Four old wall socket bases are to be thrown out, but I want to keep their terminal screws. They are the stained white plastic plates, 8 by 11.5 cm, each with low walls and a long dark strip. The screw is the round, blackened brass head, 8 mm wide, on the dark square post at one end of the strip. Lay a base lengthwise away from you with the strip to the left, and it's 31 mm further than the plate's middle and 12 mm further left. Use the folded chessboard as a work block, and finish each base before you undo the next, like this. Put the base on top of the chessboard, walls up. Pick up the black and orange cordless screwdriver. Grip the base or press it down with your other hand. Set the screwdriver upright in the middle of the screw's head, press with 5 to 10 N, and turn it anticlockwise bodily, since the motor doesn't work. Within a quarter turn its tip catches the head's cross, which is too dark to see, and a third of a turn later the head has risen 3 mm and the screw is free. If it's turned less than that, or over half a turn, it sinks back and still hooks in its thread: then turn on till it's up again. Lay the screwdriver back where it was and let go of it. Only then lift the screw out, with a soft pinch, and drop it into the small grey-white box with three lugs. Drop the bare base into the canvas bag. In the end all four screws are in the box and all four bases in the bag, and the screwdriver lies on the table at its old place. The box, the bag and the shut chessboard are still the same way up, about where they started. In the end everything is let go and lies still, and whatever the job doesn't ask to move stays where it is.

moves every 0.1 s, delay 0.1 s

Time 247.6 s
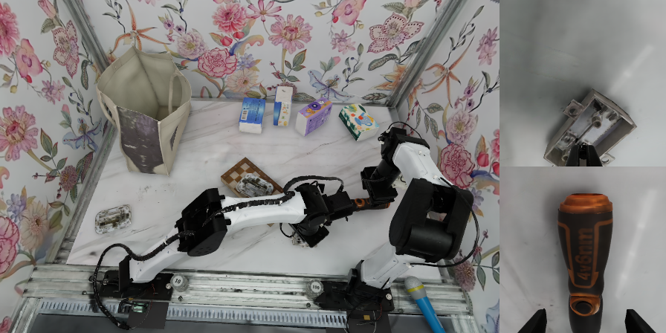C556 R593699356499600499510499401061 L543708328513599511559501419006

hold
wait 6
L500505499
L501512499
L500512499
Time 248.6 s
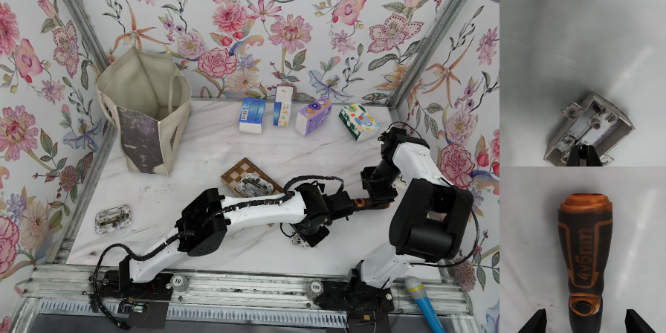C556 R593699356499600499510499401061 L544708328514598511559501419006

L499510499
L499506499500500501508
L499505499500500501508
L498505499500500501506
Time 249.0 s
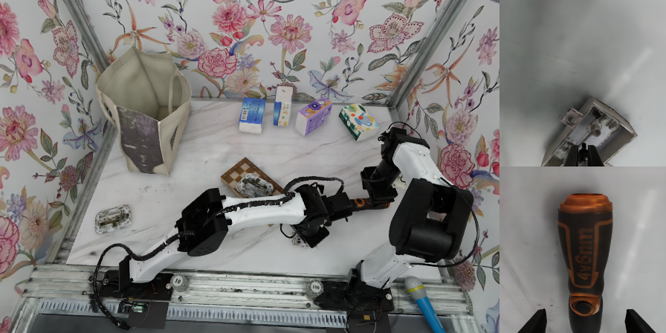C556 R593699356499600499510499401061 L544709329515598511559500419013

L497505500
L497505500
hold
L496500499500501502500
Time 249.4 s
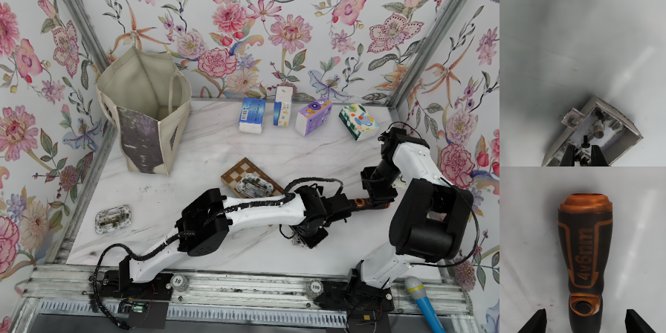C556 R593699356499600499510499401061 L544711328514598511559501419013

L492501497499502504500
L491488496500511504500
L492474497501521503500
L475466514502536505500
L461459532502547505500
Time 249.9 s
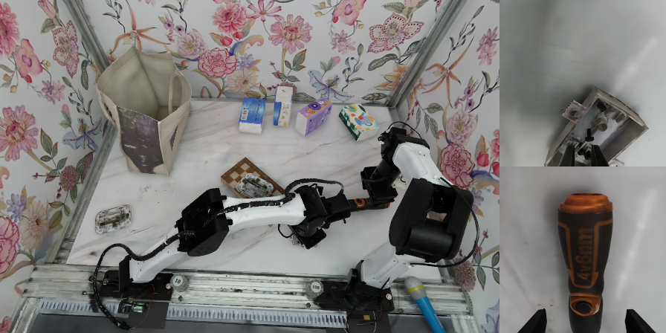C556 R593699356499600499510499401061 L541710328510599510547504412013

L442460549501555507540
L430465560500558508540
L427474558498560509536
L429481552497561509516
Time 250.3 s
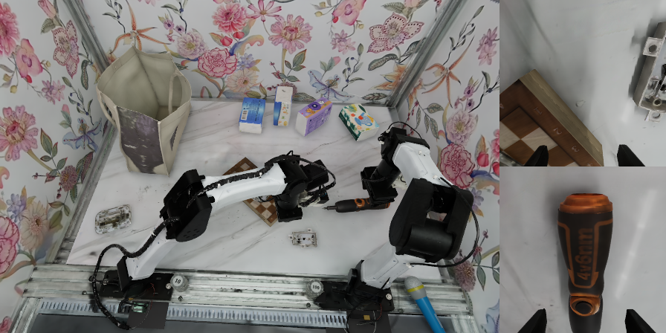C556 R593699356499600499510499401061 L526702347507599508509508401056

L435485546495554508509
L440486544495547505500
L455485534495535502500
L471486526496526500500
